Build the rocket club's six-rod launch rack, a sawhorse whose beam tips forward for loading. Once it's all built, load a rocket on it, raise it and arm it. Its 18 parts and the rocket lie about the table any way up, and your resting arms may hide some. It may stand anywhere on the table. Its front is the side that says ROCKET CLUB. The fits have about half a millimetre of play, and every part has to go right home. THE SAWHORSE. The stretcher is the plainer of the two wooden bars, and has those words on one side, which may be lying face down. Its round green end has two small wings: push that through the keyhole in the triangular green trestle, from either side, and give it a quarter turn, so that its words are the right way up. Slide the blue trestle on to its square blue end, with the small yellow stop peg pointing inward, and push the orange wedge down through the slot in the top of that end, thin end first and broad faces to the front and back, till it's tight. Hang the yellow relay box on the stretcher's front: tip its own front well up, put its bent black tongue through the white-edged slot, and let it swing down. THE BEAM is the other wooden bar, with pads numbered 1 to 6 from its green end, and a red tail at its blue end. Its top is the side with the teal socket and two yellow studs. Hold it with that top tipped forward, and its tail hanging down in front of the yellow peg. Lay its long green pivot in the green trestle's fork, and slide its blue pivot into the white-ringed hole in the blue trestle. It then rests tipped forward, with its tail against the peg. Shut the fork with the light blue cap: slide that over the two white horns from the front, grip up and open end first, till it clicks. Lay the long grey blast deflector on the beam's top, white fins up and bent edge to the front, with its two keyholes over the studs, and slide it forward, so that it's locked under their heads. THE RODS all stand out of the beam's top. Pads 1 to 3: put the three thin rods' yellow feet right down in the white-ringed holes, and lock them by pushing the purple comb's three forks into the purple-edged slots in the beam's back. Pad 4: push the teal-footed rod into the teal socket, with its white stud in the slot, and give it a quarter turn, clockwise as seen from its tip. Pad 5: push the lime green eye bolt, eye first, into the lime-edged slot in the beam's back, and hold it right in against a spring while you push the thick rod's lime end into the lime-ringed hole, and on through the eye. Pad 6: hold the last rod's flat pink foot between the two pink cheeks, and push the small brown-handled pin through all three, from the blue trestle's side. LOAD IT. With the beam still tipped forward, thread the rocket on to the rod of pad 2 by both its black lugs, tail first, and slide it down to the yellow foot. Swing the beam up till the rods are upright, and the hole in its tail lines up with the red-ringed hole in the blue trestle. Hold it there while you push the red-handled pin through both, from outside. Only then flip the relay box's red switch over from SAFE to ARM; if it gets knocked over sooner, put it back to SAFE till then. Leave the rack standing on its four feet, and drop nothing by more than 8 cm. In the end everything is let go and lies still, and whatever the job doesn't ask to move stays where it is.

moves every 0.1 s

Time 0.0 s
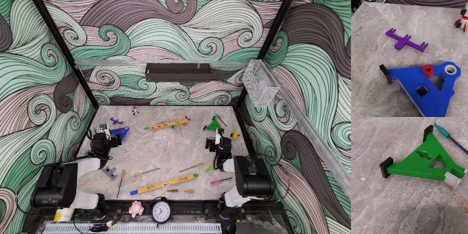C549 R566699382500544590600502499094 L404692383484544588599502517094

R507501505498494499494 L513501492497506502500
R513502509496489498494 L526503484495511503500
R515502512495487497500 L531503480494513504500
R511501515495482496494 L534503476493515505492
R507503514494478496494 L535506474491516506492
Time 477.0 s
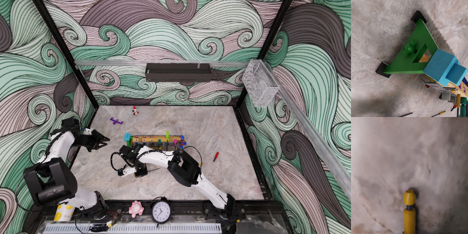C549 R451718334490599496468500595007 L409680364551576540554435554029

L545489489497505489500
L551489488497507487500
L549490487496506486500
L547490488495506486500
L547489489496506487500
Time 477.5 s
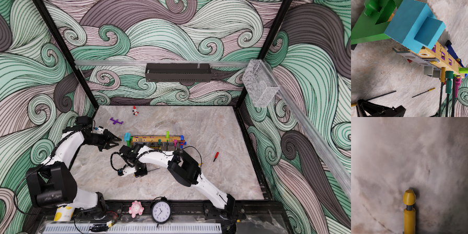C549 R451718334490599496468500595007 L428677362564571530552431551029

L547488490496506487500
L546488490497505487500
L531490493498502490500
L516492495499500493500
L505494498500499495500
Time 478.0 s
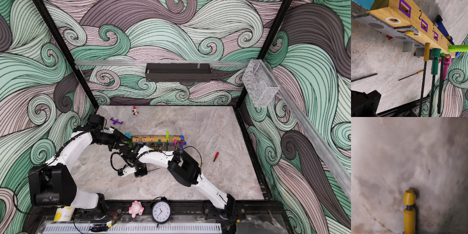C549 R451718334490599496468500595007 L441675360572566523549429550029

L503496497501499496500
L502496497501499496500
L502496497501499497500
L501497497
L501498498
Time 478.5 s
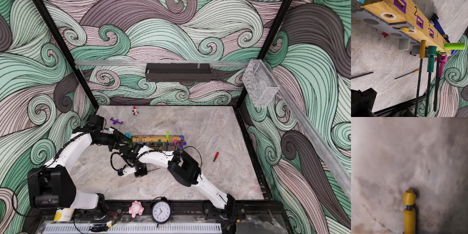C549 R451718334490599496468500595007 L441674359573564524547427550029

hold
hold
R500485500
R500470499
R501471499
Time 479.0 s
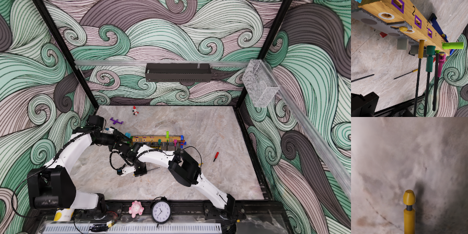C549 R451715334490599496468500595007 L442674360574563525546427550029

R504477494498506499493
R508484490496513497493 L500501498
R511487486494519495493 L500500498
R512490483493522495493
R514490476490523494493
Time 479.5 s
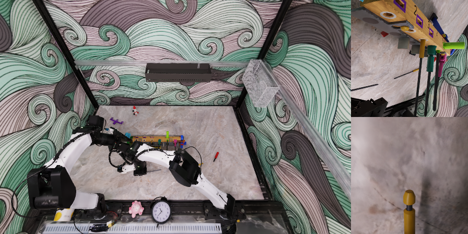C549 R453712333494600494485505599007 L441674359574563524546427550029

R517490469488523494493
R521484461485521494493
R524477457484519494493
R525462466488514497493
R527452475493510499493
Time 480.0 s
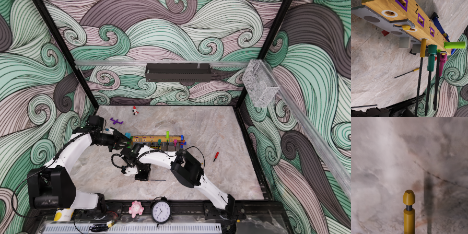C549 R460712324500598481507519598007 L441674359574563524546427551029

R523456483496506500493
R525456489499502501493
R528459493501499501493
R533459495503498500494
R528454497503499503493
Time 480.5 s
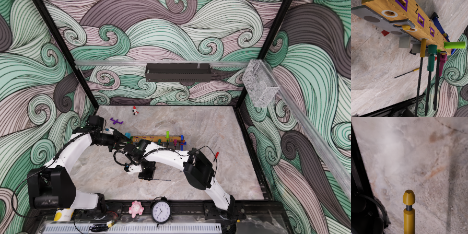C549 R469696320498598481510519598007 L441674359574563524546427551029

R523451500503500505493
R510453498499504509493
R498457496495508512493
R485457494491511516493
R478454493489513519493
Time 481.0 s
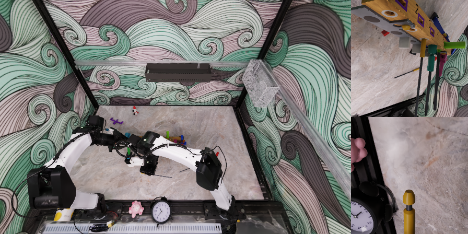C549 R469682321486597480515522596007 L441674359574563524546427551029

R476449491487513520493
R475445490485513521493
R483455490489510517493
R485454489488509516493
R485451489487509517493
